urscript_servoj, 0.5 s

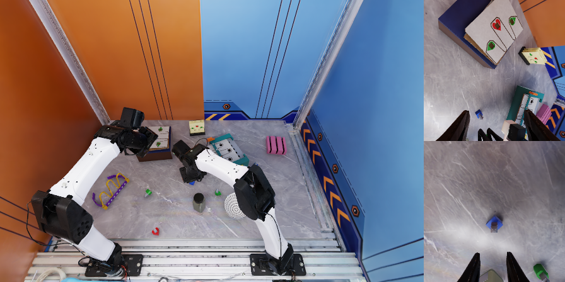R joints 47 122 104 -58 4 23, 329 28 84, 22 12 -97, 40 -92 -2, 29. L joints -15 93 92 -54 0 -67, 405 197 236, 56 -15 -82, 62 -57 53, 61. Camera -134 -58 879, 65 0 -76, 0 -100 0
servoj([0.8211, 2.1325, 1.8112, -1.0192, 0.0645, 0.3967]) # right
rq_move(174) # right
servoj([-0.2618, 1.6262, 1.6096, -0.9369, 0.0076, -1.1652]) # left
rq_move(86) # left

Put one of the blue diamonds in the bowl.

servoj([0.8222, 2.1552, 1.8142, -0.9922, 0.0870, 0.3922]) # right
rq_move(172) # right
rq_move(85) # left
